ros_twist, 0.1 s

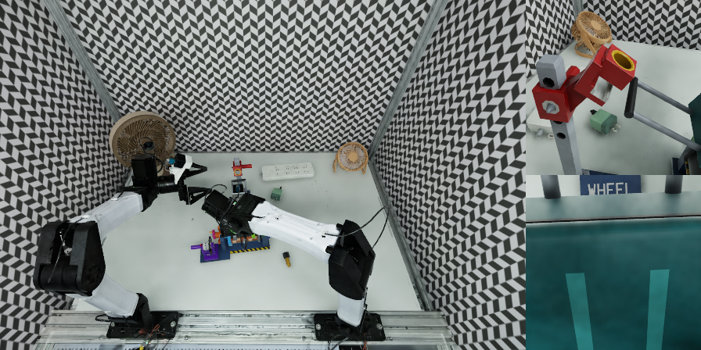R 262 15 169, 46 4 -89, 12 -99 1, 82. L 383 140 244, 30 -93 -18, -95 -31 0, 92. Camera -114 -60 871, 64 1 -77, 1 -100 -1

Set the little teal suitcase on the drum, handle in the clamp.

right_twist: {linear: {x: -0.004, y: -0.002, z: -0.001}, angular: {x: 0.00, y: 0.00, z: 0.00}}
right_gripper: {position: 0.068}
left_twist: {linear: {x: 0.000, y: 0.000, z: 0.000}, angular: {x: 0.00, y: 0.00, z: 0.00}}
left_gripper: {position: 0.093}
